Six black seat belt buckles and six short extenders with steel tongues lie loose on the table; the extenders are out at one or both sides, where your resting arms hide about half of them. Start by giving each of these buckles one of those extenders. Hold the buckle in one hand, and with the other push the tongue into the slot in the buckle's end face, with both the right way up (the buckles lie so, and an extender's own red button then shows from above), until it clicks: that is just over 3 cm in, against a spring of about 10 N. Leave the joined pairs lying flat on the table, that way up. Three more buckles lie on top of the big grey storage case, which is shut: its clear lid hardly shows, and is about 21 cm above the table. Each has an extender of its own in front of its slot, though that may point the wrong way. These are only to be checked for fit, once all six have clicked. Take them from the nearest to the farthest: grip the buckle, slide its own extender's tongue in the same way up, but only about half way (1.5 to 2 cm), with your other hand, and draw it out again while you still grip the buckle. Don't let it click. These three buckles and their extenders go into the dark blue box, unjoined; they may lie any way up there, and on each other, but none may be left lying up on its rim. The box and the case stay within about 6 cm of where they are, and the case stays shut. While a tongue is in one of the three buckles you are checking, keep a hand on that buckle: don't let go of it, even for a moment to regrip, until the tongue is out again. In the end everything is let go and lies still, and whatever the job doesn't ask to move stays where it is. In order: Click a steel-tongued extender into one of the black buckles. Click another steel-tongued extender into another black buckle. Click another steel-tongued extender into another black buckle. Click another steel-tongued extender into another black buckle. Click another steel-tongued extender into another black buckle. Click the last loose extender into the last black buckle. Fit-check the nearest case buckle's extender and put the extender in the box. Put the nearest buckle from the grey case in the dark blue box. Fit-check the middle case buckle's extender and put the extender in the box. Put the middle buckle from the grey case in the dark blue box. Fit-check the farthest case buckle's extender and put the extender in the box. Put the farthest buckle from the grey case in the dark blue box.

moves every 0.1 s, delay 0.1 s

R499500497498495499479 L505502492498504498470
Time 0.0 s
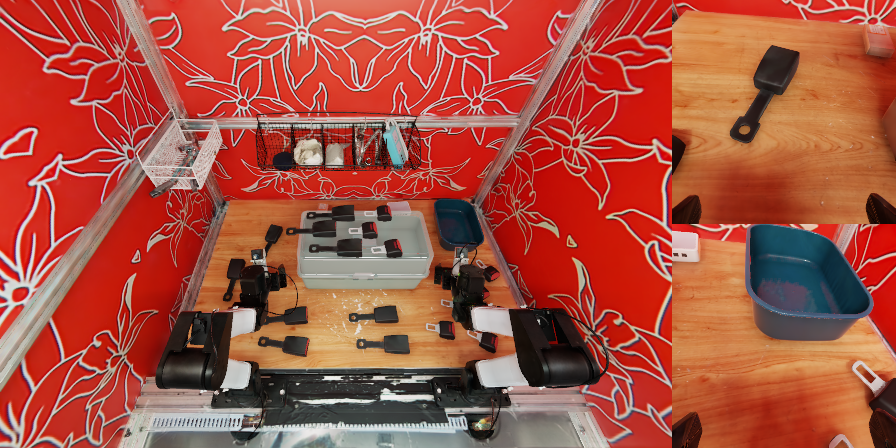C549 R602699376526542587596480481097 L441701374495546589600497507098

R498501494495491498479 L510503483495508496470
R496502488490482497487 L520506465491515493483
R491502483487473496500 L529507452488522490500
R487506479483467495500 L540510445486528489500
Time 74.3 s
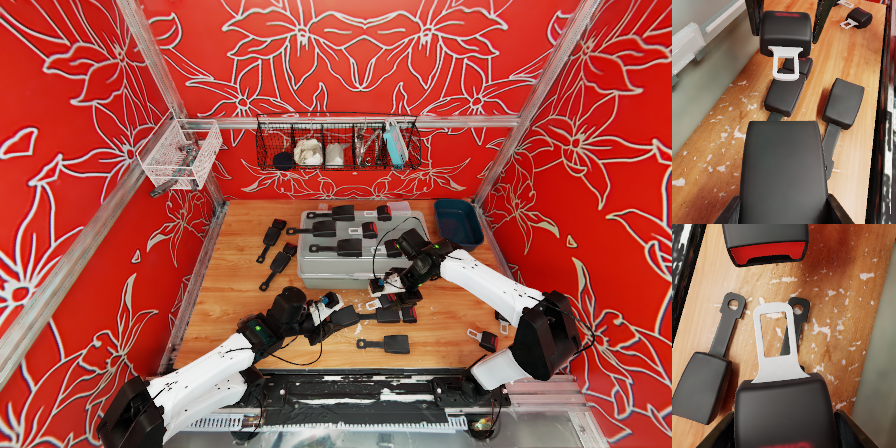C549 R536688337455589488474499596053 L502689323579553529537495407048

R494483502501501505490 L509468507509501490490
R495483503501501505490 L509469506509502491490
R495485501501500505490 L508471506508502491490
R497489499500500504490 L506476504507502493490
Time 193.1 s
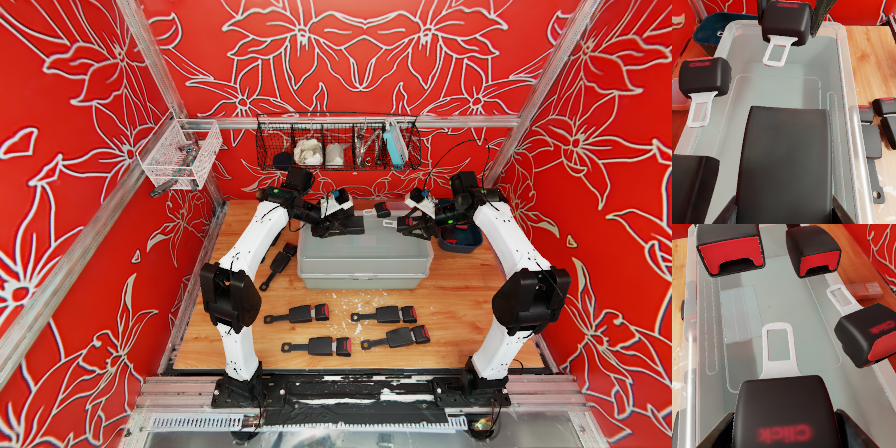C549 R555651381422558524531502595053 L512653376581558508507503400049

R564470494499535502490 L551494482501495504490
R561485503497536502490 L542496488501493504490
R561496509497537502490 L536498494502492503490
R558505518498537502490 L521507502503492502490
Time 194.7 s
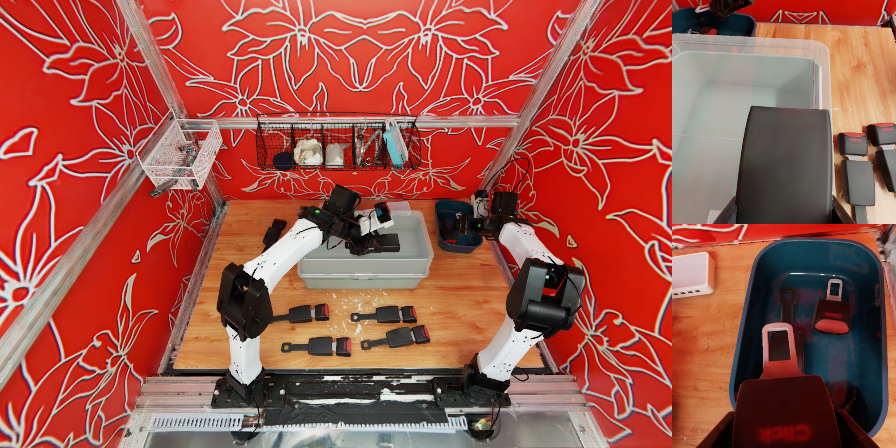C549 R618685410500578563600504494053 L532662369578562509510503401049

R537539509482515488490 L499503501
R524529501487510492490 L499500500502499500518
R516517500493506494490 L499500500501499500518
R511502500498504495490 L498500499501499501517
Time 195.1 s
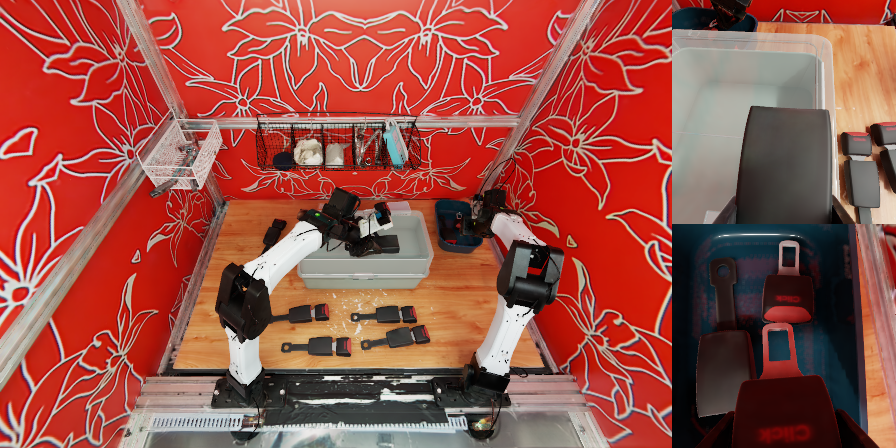C549 R625699413511587548599496484053 L533662369579561511510505401064

R509493502501503496490 L497503499
R508492502501502496490 L496508498498499503500
R507492502501502496490 L496510498497499503500
R507492502501502496490 L496510498497499503500
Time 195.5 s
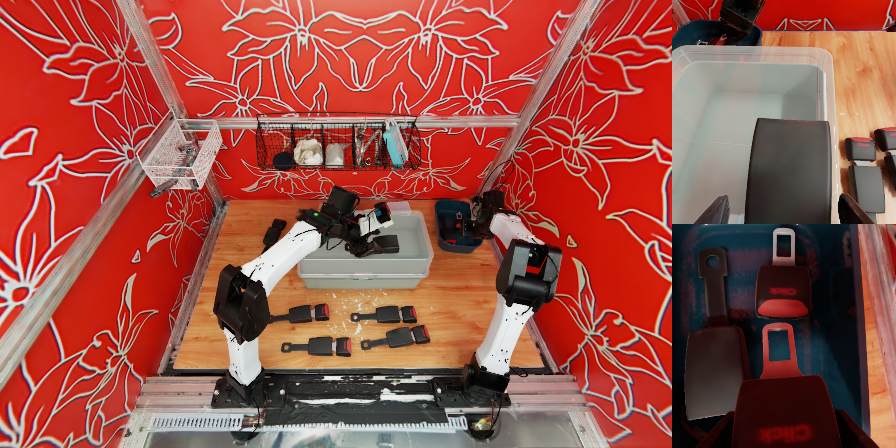C549 R625700413512587547599496484053 L533660369580559512510507401065

R507491502501502496490 L497509498497499503500
R506492503501501497490 L498507498498499502500
R504493502 L498505498
R502497500 L499504499
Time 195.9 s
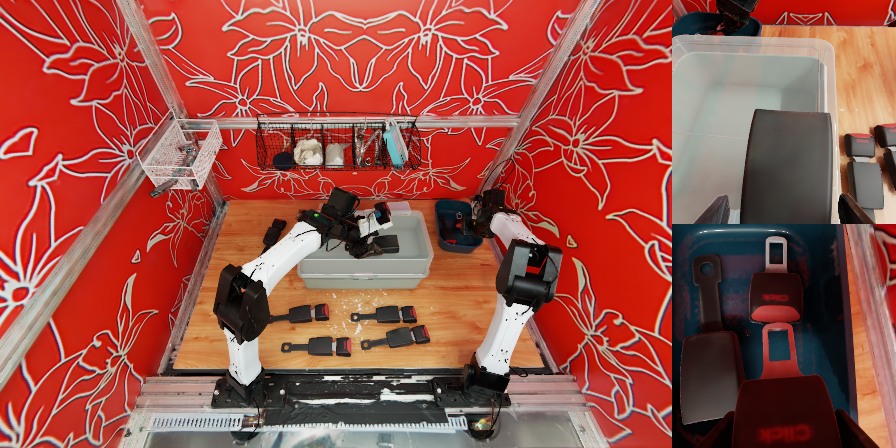C549 R627697414515586549598493482053 L532662369578561512511505401065

R501500498
R500501498 L500498500
L500498500
L500498500
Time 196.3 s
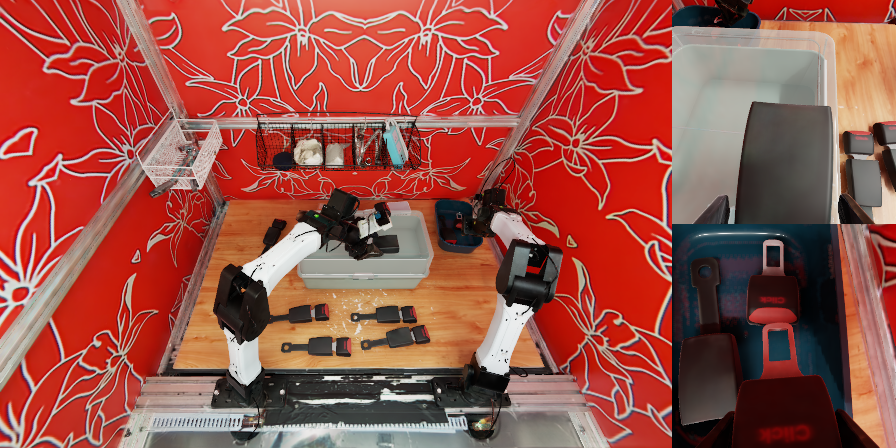C549 R627697413515586548598492482053 L532663369578562512511505401065

L501498500
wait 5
L500498500
L500498500
L498494500
R500501500 L496490499
L493485499
L491480500
R500509500 L487474501
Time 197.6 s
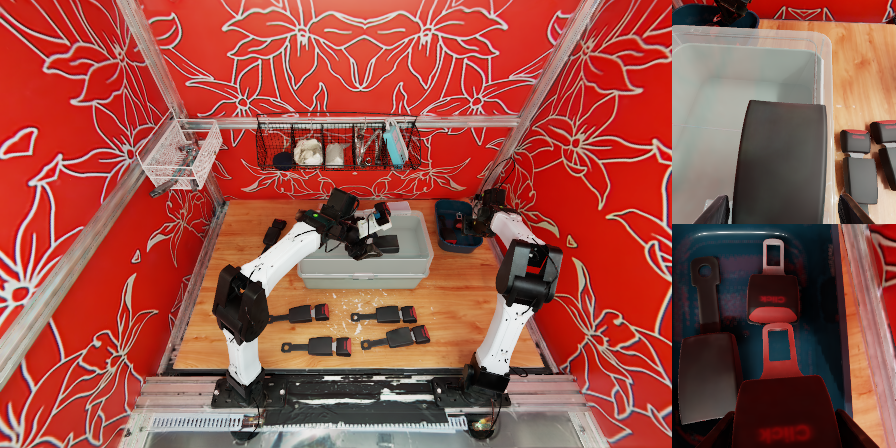C549 R627698413515586548598492482053 L531661368577562512512504401065

R501517500 L484472501
R500525500 L480474504501503499505
R500530500 L477477508501505498505
R501532501 L474482514501505498500
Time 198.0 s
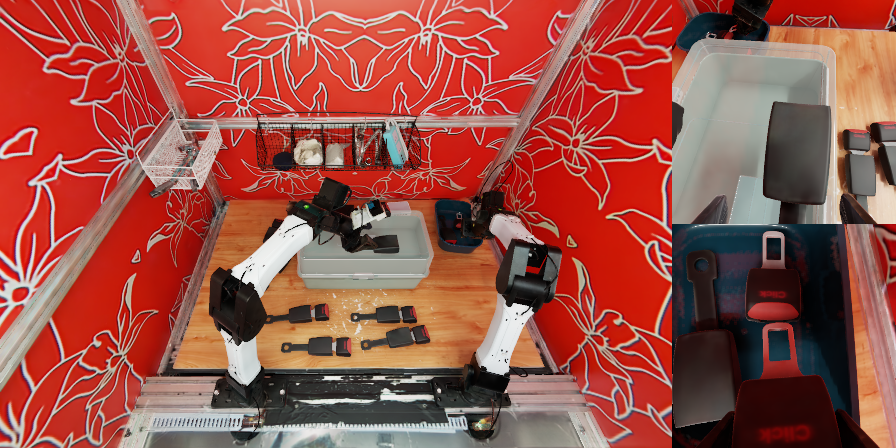C549 R627701413515586548598492482053 L526653371578561514514506401068

R501534502 L474490517501506498500
R501527502 L475499521499507499500
R501520503 L476507524498508499500
R501515501500501500514 L476512527497507498500
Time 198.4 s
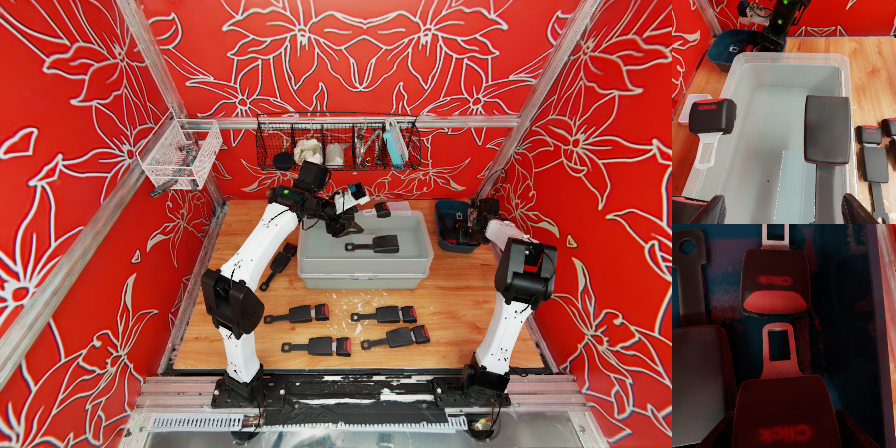C549 R627707413515586549598492483053 L514644380580557517513511402070

R500514499499501501508 L475513526497507496500
R500514497498501501507 L476512525496507495500
R500515495497501501500 L477511526497507493500
R502492499501501500500 L479515524496506491500
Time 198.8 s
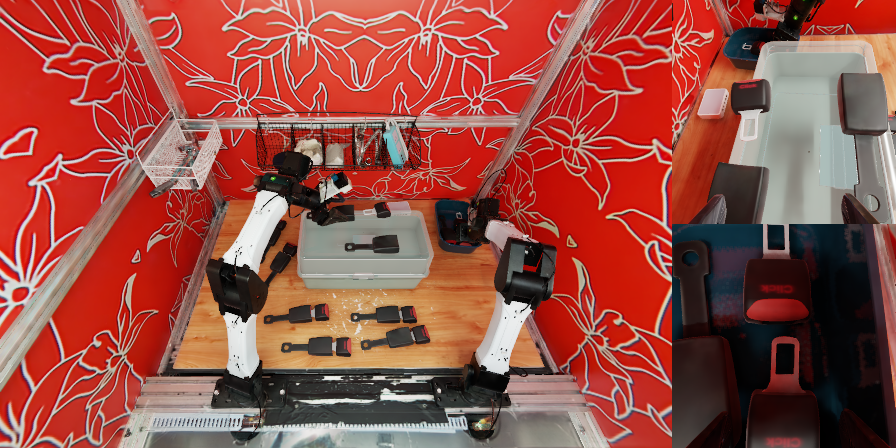C549 R627707414516585551598492483062 L504644390582554517513512402070

R503469504504501499500 L481519522494505490500
R501453503504500499500 L485520519494505490500
R499438501505499499500 L489517518495505490500
R487435489505492502507 L494514513495505492500
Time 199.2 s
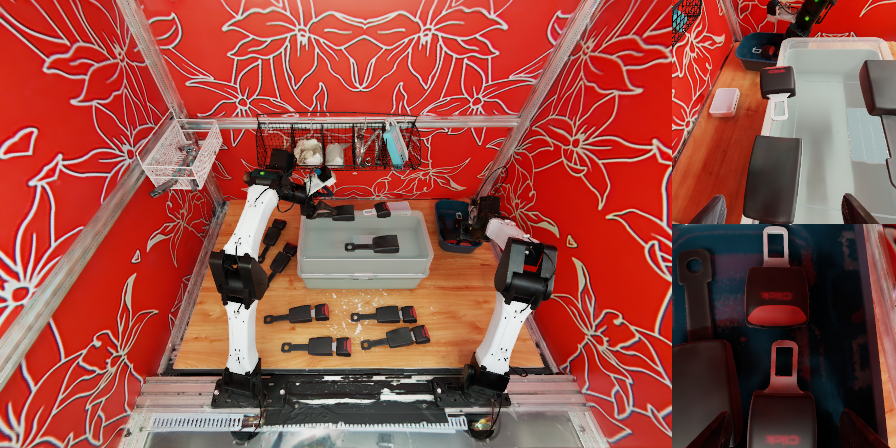C549 R627701416516584552598492483062 L497647398586548515513508401070

R474440475503485505507 L496512510496504493500
R459443467504475508500 L500511505496504494500
R447448463505468511500 L501511502496503496500
R441448462506463512500 L502512502496503497500
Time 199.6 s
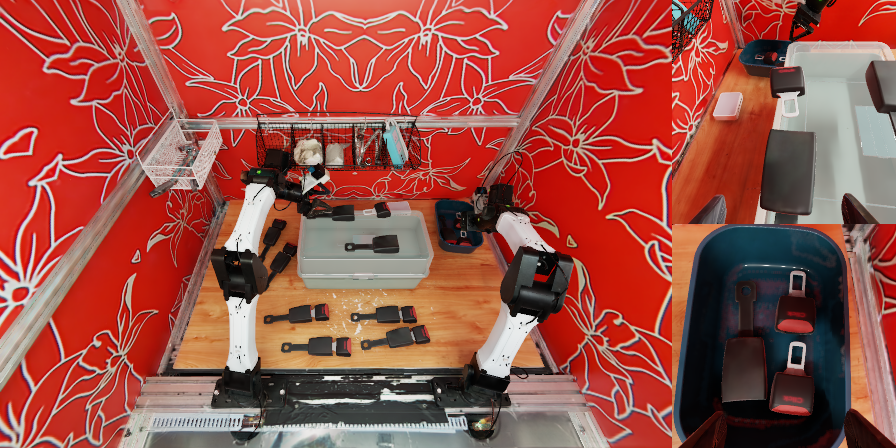C549 R619682410503581559600497500068 L495647400588545514512507401070

R439445463508460512500 L502513502496503497500
R437442463510459512500 L502513502496503497500
R436440462511459512500 L502513502496503498500
R434443461510458512500 L501513502496502498500
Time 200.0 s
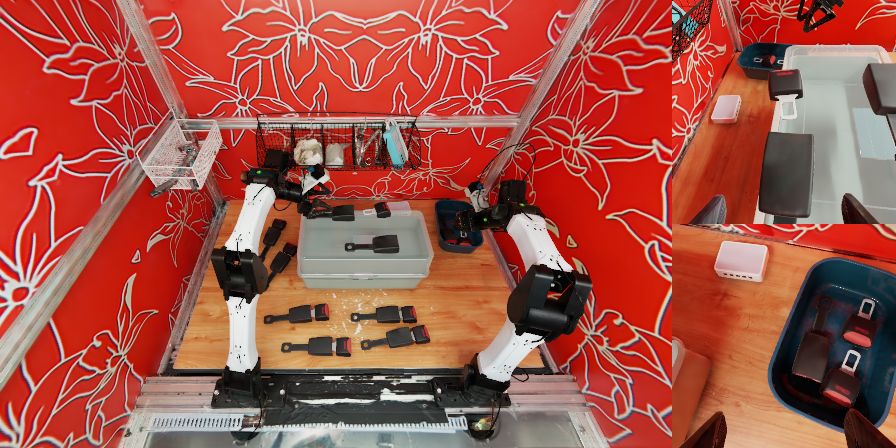C549 R602667401473574561593505536068 L496648400589544512511506401070

R432444460510458511500 L500509501497501499500
R429454459508457510500 L499502500
R425462457506457510500
R423473457504457508500
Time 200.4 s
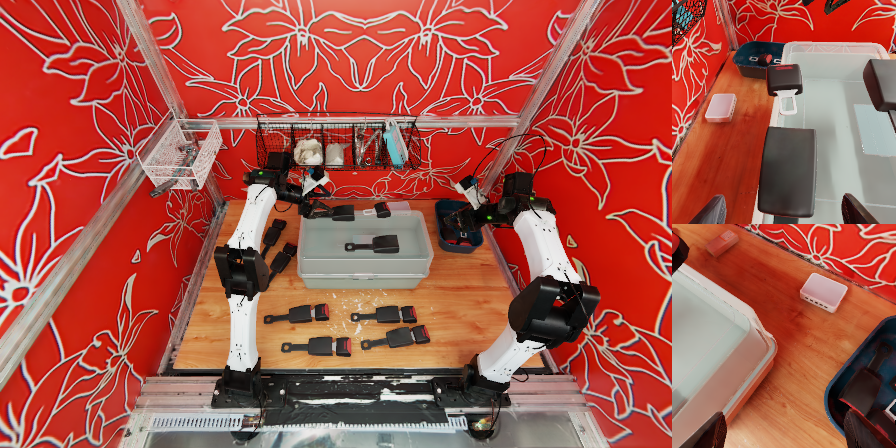C549 R585653393446566552572506569068 L496650400590543511510504401070

R424482458502457507500
R422492458501458504500
R422500458500458502500
R426503458500461501500
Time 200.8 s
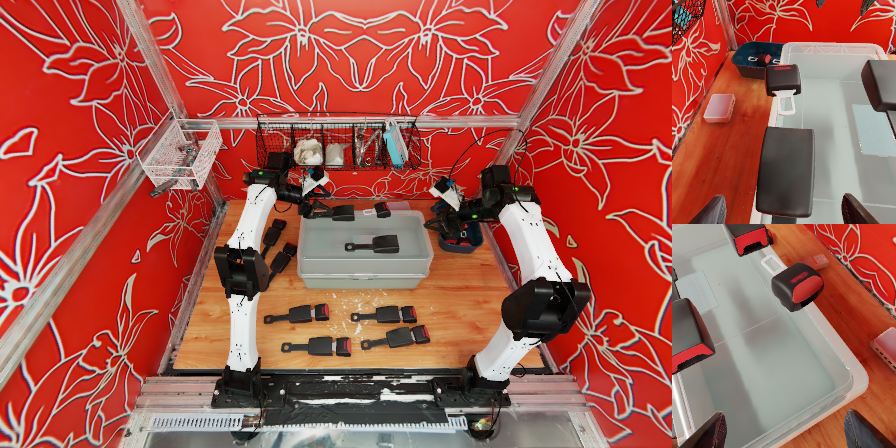C549 R561649383428564528537502593068 L496650400590543510510503401070

R432501461501463500500
R450504467499472501500
R465507472496479501500
R483507479494488501500
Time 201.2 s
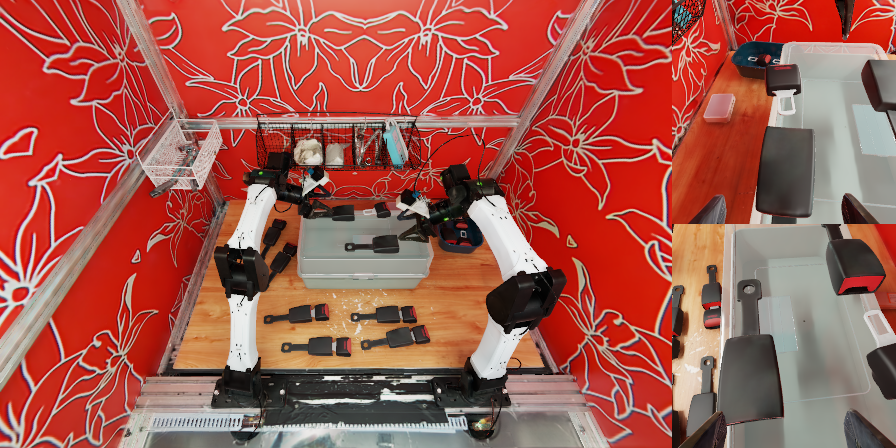C549 R542651374425566506505497600068 L496650400590543510510503401070

R492502485494494502500
R496498489495497503500
R496497490495497503500
R496497490495498503500
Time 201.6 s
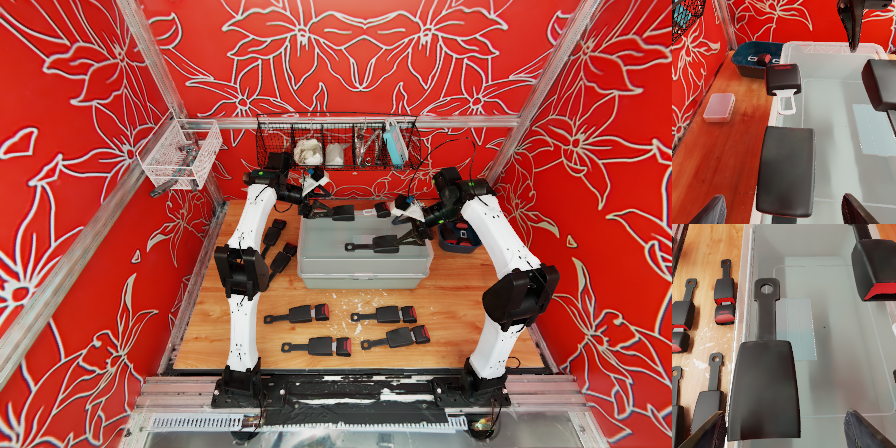C549 R541652373425566502501498600068 L496650400590543510510503401070

R496497490495498503500
R496497492496499503500
R496498494497499502500
R497498497
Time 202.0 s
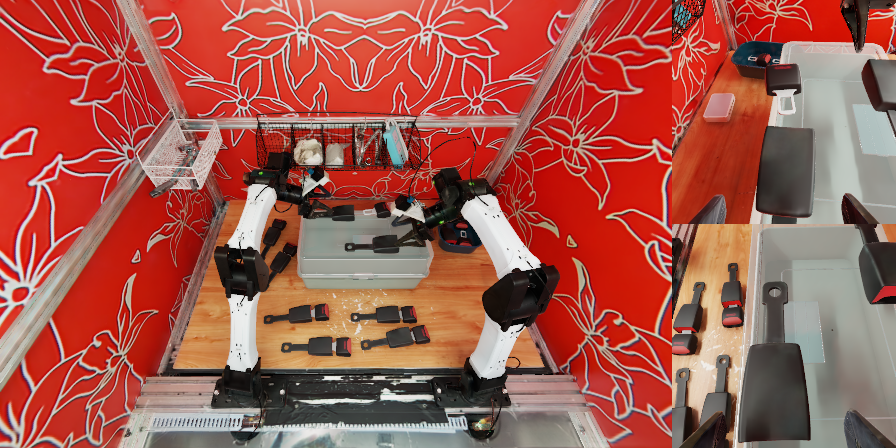C549 R540651371424565499500501600068 L496650400590543510510503401070

R498499498
hold
hold
hold
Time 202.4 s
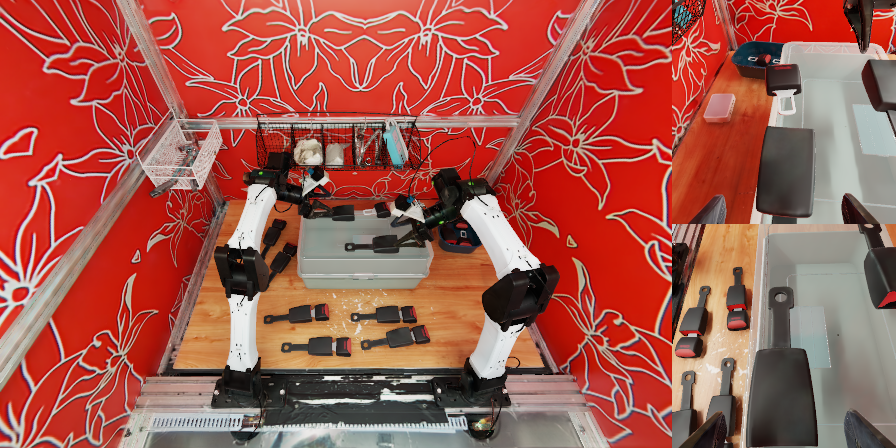C549 R540651371423564498500502600068 L496650400590543510510503401070

R495511500
R489521499
R485529498500499500500
R484526499
R488514502506501501500
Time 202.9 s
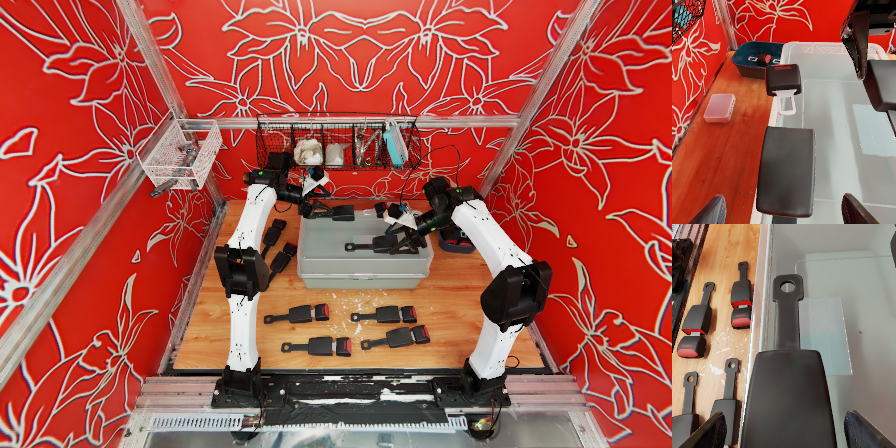C549 R535662369424565493497508600068 L496650400590543510510503401070

R492505503507502501500
R497500503506502499494
R500500502504502499494
R502500501503502498500
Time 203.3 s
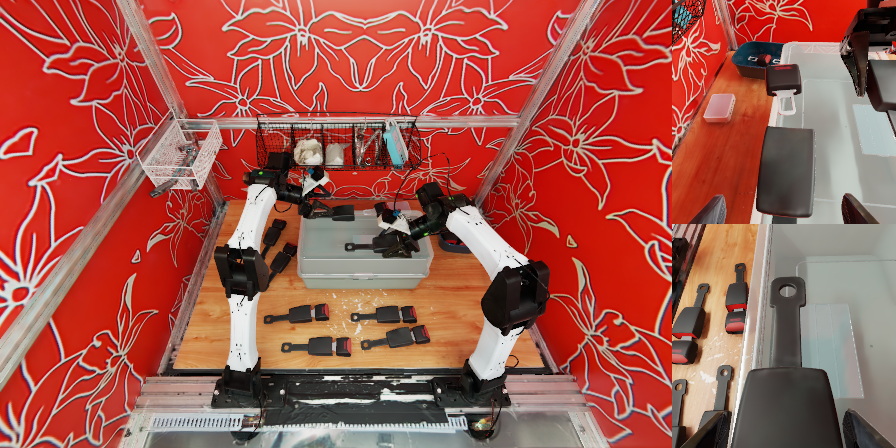C549 R532663369423563495497505600063 L496650400590543510510503401070

R504500500502502498500
R504500499502502498500
R504500499502502498500
R504500500502502498460
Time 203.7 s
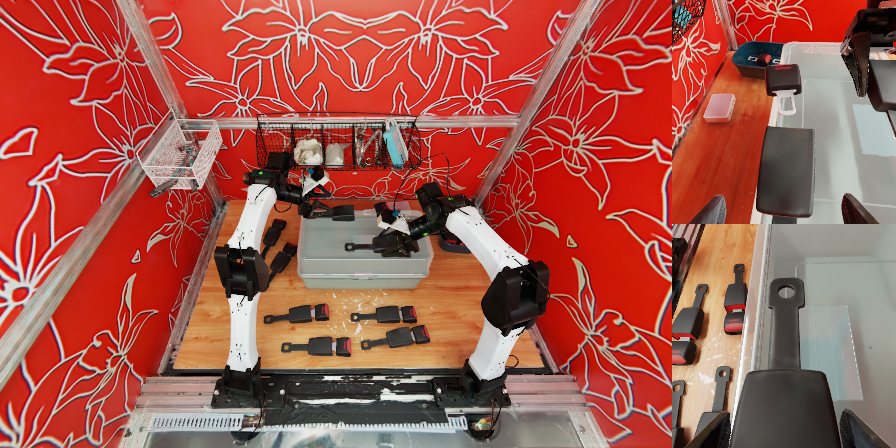C549 R532663369422563496497503600062 L496650400590543510510503401070

R503499501501502498460
R503499500501501498460
R502499500500501499460
R502499500501500499460
